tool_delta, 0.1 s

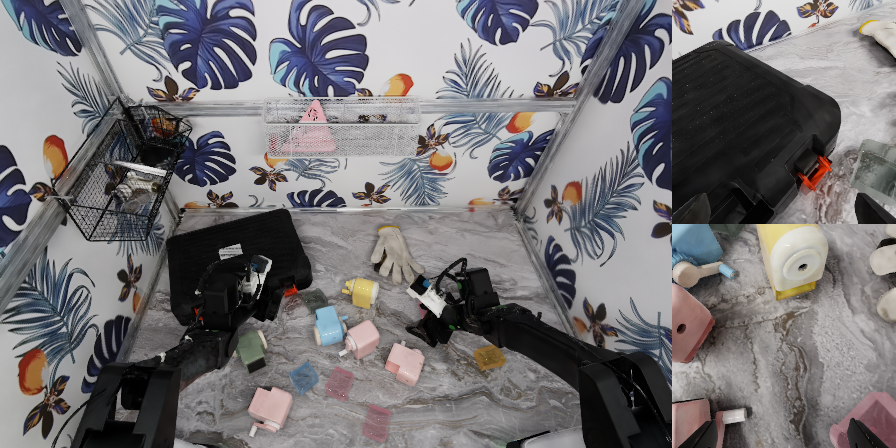R 198 793 416, -57 73 37, 58 4 81, 75. L -171 755 487, 34 44 83, 90 10 -42, 84. Camera 872, 0 74 67, 100 0 0

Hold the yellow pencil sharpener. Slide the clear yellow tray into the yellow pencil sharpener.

R467510467483502511507 L506517510483497510494
